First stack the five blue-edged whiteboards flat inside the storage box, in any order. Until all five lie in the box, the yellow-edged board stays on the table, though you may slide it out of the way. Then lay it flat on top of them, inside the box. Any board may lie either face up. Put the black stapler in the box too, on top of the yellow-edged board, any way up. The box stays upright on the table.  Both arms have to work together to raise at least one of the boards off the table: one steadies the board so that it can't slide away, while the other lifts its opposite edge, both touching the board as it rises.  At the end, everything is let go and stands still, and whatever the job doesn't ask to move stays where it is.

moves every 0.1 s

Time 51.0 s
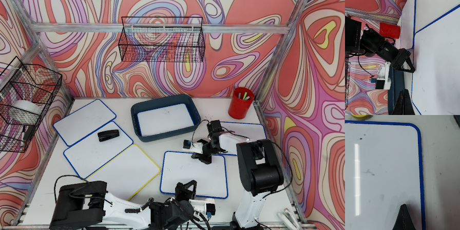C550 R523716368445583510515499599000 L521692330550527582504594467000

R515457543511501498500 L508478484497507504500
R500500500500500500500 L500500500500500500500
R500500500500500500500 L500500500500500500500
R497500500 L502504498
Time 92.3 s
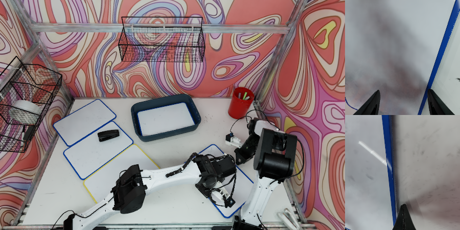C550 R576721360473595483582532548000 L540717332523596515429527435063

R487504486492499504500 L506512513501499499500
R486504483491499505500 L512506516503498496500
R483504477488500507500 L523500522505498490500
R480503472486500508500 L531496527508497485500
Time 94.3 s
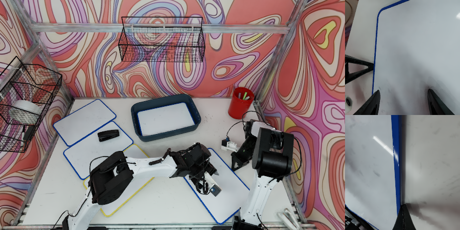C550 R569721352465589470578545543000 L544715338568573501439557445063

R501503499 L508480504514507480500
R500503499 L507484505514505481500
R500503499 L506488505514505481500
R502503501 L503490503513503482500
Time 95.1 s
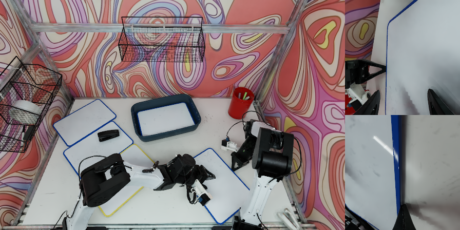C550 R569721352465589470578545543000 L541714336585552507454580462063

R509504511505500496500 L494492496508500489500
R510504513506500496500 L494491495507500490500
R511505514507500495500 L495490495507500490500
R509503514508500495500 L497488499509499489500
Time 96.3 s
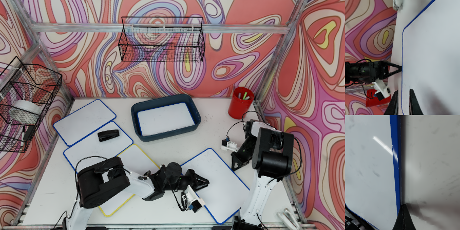C550 R569721352465589470579545542000 L538708333594532512472593477013

R510501517510499494500 L507489507502498497487
R512501520511499493500 L504493504501499498487
R512501520511499493500 L503496503
R512501520511499493500 L503496503
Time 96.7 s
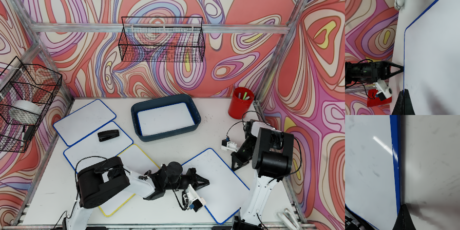C550 R569721352465589470579545542000 L538707333594531512472593477000

R512501520511499493500 L503496503
R512501520511499493500 L503496503
R512501520511499493500 L503496503
R512501520511499493500 L503496503
R512501520511499493500 L503496503
R512501520511499493500 L502496503
R512501520511499493500 L502497502
R512501520511500493500 L501499502
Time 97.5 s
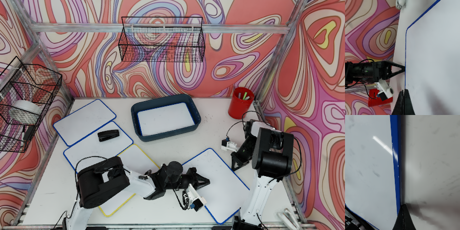C550 R569721352466589470579545543000 L539706334594530512473594477000

R512501520511500493500
R512501520511499494500
R512501520511499494500
R512501520511499493500
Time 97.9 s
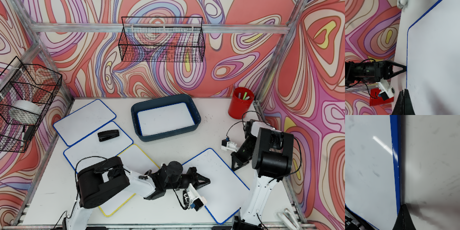C550 R569721352466589470579545542000 L539705334595529513474594478000

R512501520511499493500
R507501511506500497500 L497500498500500500540
R502500502500500500500 L494498496500500499540
R503496503 L488498492500500500540
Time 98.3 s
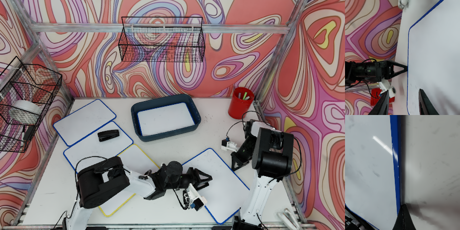C550 R569721352466589469579545542000 L539705334595529513475594478043

R504492504 L482498488500500500525
R505487504 L480495485500500500517
R505483505 L482489486500500499505
R506481506 L484488489
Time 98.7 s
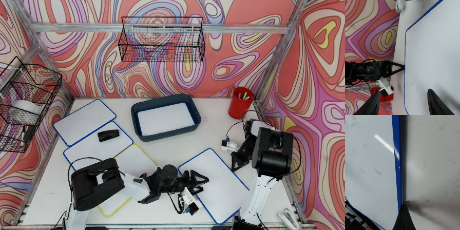C550 R569720351465587467578547541000 L534705330595529513474594478063

R506482507504500499500 L488488492
R506483508505500499500 L490490494
R506484509505500498500 L492491495
R507483511506500498500 L492493495
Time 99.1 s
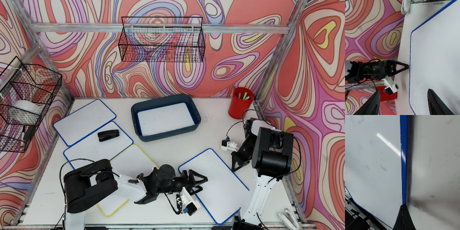C550 R568719350464586465578549540000 L532700329596526513477595479063

R507483511507500498500 L491495495
R507484511507500498500 L491498495498500503500
R507485511507500498500 L491503495498500503500
R507485511507500498500 L492506495498500504500
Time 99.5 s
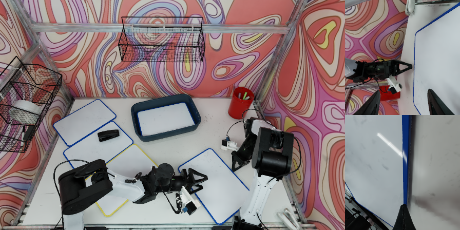C550 R568718350464586464578549540000 L532697329596525514478595480063

R507485512507500498500 L493508495497500504500
R507486512507500498500 L493507496498500504500
R507486512508500498500 L493506496498500503500
R506488509507500498500 L494505496498500503500
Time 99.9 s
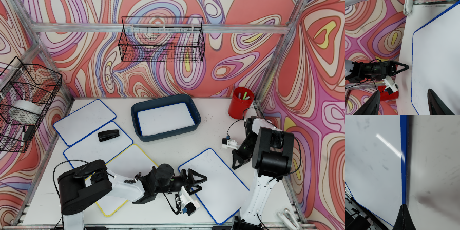C550 R569716352465587466578547541000 L531698328595527513476595479063

R504490506505500498500 L495504497
R504494504503500499500 L497503498
R503498502 L498503499
R502501499 L499502500
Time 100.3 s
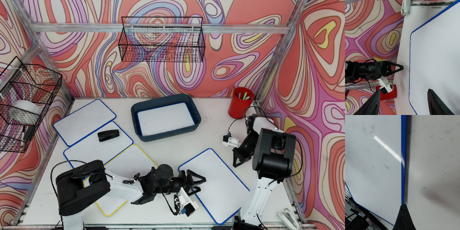C550 R570714354465589470578545543000 L530699328595529513474594478063

hold
hold
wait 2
R500502500501500499500 L503510502496498506500
R500502501 L506520505493497512500
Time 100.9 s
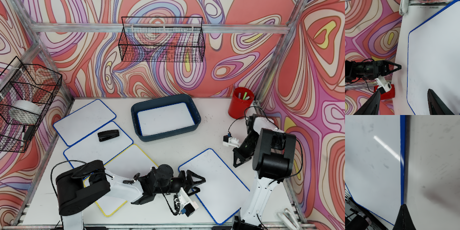C550 R570714353466589470578545543000 L530700328594532513472593476063

R500503501502501499500 L510521506492496514500
R500503502503501498500 L512520507492496514500
R500503502503501498500 L511525505491495515500
R500503503503501498500 L509531505491495517500
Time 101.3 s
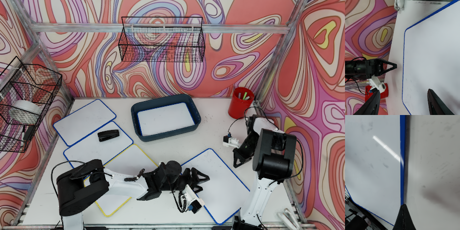C550 R570714353467589470579544544000 L534701330590542514464588469063

R500504503503501498500 L509535504490494521500
R500505503504502498500 L509536505489493524500
R500504503504502497500 L507534503488492526500
R500504504505502497500 L502534502488492528500
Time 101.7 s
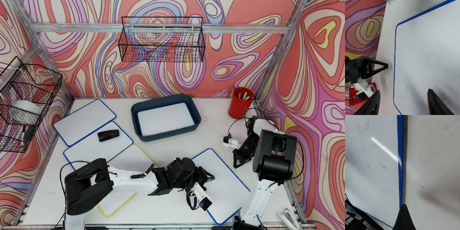C550 R570715353468591473580542544000 L539704331581557515452578460063

R500504505505502497500 L494535499488492531500
R500504505505502497500 L489535497489492532500
R500504505504501497500 L482533494490492533500
R500504505504501497500 L478530492490492533500
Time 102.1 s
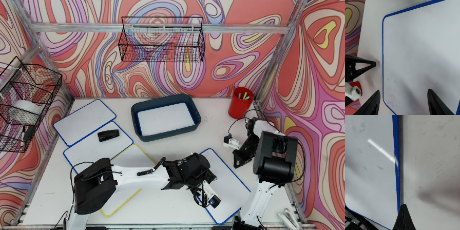C550 R571716353469592476581538544000 L539706331564575515439562450063

R499504505505501497500 L472527491491492534500
R498504504505501498500 L469524490492492534500
R498503503505501498500 L466521489494492533500
R498503504504501498500 L466519489495492532500
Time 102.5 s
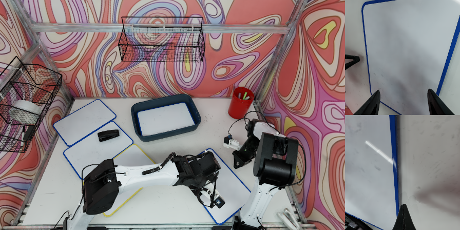C550 R571717353471593480582536544000 L535706329542589515431543442063

R498503504503500498500 L470520491496495525500
R498502504 L477525494496496520500
R498502503 L482529496496498516500
R497502503 L490528498497498513500
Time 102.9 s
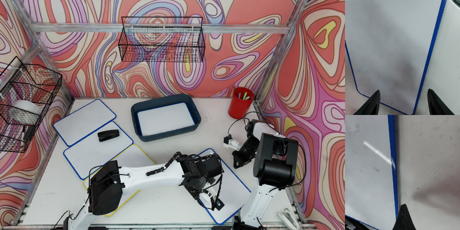C550 R571717354472594481583534545000 L529709327528595515428531438063

R498501502 L494526499498499510500
R499501502 L496524498498499509500
L498522498498500508500
L499522498498500507500
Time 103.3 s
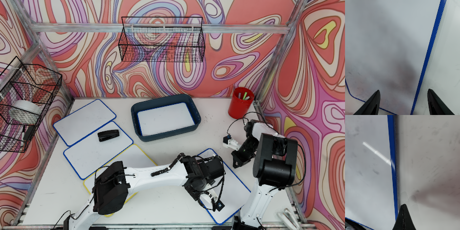C550 R570717354472594482583533545000 L529712327523596514427527437063

L497520498498500507500
L496517498499500506500
L497514498499500505500
L498513498499501505500
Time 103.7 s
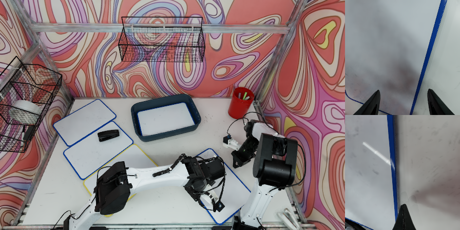C550 R570718354472594482583533545000 L529713327522597514427526437063

L498513498499501505500
L498514499499501505500
L497513499499501504500
L496509499499501503500
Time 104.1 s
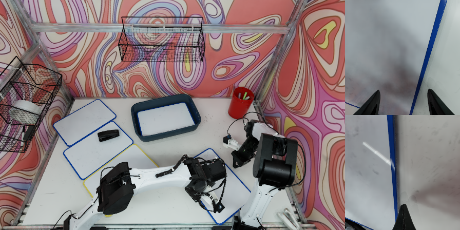C550 R570718354472594482583533545000 L529716327519597513426523436063

L498503499
hold
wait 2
R499505499 L500505500
R499509499 L499511499
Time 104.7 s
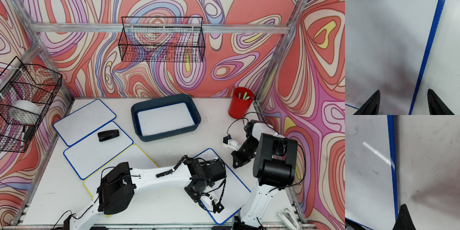C550 R570718354472594481583533545000 L528717327518597513426522436063

R499513500 L499515499
R500514502 L499517499
R500514503 L501516500
R500514503 L502515501
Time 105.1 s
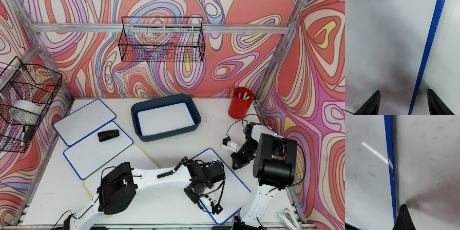C550 R570720354473595483583532545000 L528720327518598513426522436063

R500514502 L502515501
R499514501 L502515501
R498512499 L503511501
R497510498 L503510501
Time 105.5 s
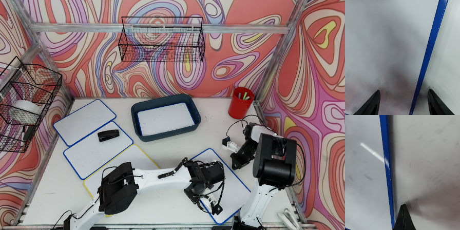C550 R570721354473595484583531546000 L528721327518598513426522437063

R495508497 L505508503
R494507496 L507507504
R492506495 L509506505
R491506494497500502500 L508505505
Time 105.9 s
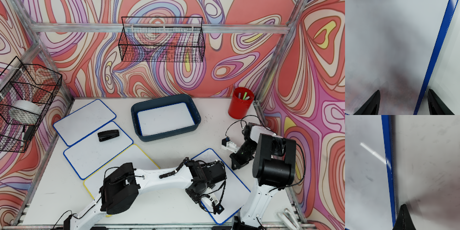C550 R569721354474595484583531546000 L530721327519597513426523437063

R491505491496500503500 L508504506500500498500
R491504489494500504500 L510502506501500497500
R489503485493500505500 L515497508503500493500
R487503482491500506500 L521492511504499490500
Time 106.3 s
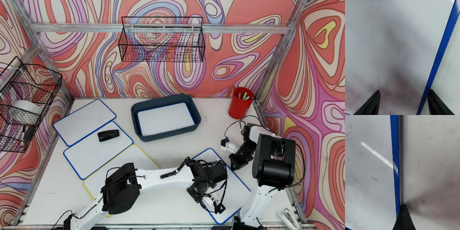C550 R568721353473595483583532546000 L531721328519597514426523437063

R485503479490500507500 L527489515506499487500
R483503475488501508500 L534485519507499483500
R480503471485500509500 L541481523509498480500
R477503466483500510500 L548477527511498476500
R477503466483500510500 L548471526511498476500
R477503466483501510500 L548465526510498475500
R477503466483501510500 L547464527508500472500
R477503466483500510500 L547464528505502468500
R477503466483500510500 L546463529503503464500
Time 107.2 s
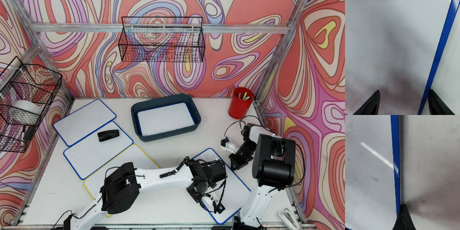C550 R568721353473595483583532546000 L531721328522597511425524439064

R477503466483500510500 L546462529501504462500
R477503466484500510500 L545462529502505461500
R478503466484500510500 L544462529503506461500
R477503466483500510500 L542462529504506461500
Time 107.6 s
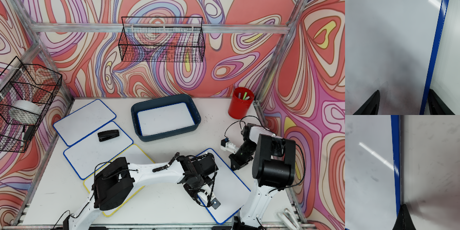C550 R568721353473595483583532546000 L531720328536593499426528439064

R477503466483500511500 L541462530504506461500
R478503467483500511500 L539461529508507460500
R478503466483500511500 L536461528511508458500
R477503466483500510500 L535461527516508460500
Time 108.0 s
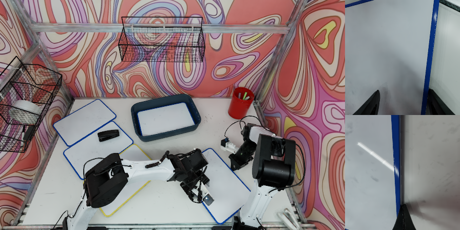C550 R568721353473595483583532546000 L531719328553584490429538441064

R477503466483501510500 L533461526520507462500
R478503467483501510500 L532463526523505464500
R478503467483500511500 L530464525524504466500
R478503467483500511500 L528468525525502467500
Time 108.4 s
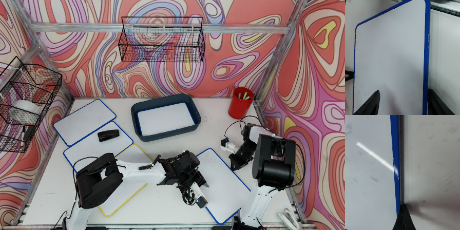C550 R568721353473595483583531546000 L532718327566574490433553449064

R477503467483500510500 L525472525525501468500
R479503468484500510500 L520476523523499470500
R480503470485500510500 L516480521522497473500
R480503472486500509500 L511483518521496476500
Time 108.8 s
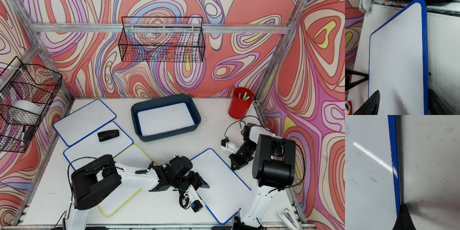C550 R569722353474595483583531546000 L533716326579561494443570457064

R482503474487501509500 L506486515519496479500
R483503477488501508500 L500486512517495482500
R485504480489500507500 L496486508514495485500
R487504482490500507500 L494486506512496487500
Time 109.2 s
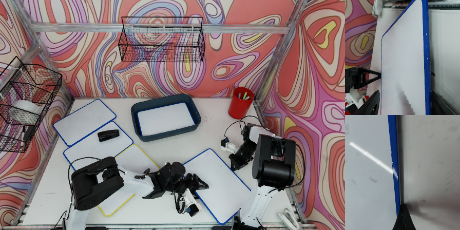C550 R568721353474595483583531546000 L533715326587549500454582466064

R488504484491500506500 L492486504510496489500
R487503486493501506500 L493483505510496488500
R486501487494501505500 L494480506511497487500
R487502488494501505500 L496476506511497485483
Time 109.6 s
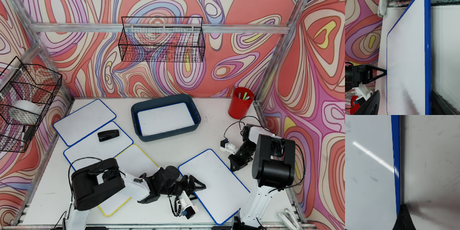C550 R567721352473594481583533545000 L530715326590543505460587471060

R488502488494500505500 L498473505511498484483
R490502489495500505500 L503468507510498484467
R490502489495500505500 L508465508509498485476
R491502490495501505500 L510466509507499488477
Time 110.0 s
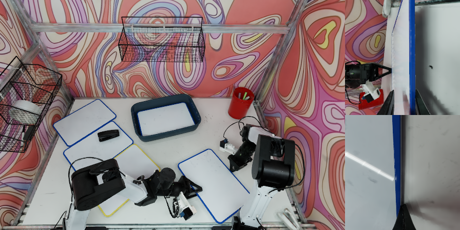C550 R567721351473594481583533545000 L530713326593537507466591475022

R492502491495501504500 L510468509505499490488
R493501492496500504500 L510469509505499491494
R495502495497500502500 L508472506504499492487
R498502498499500501500 L505478503503500493487
